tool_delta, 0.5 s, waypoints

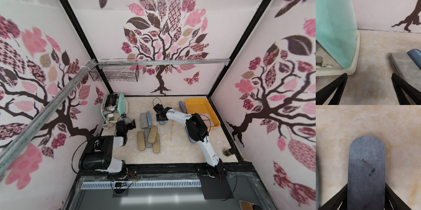R 32 781 486, -5 91 41, 99 0 12, 60. L -267 730 426, -4 43 90, 100 -4 6, 94. Camera 801, 0 77 64, 100 1 0

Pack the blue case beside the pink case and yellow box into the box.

R551573409497500498459 L500500500
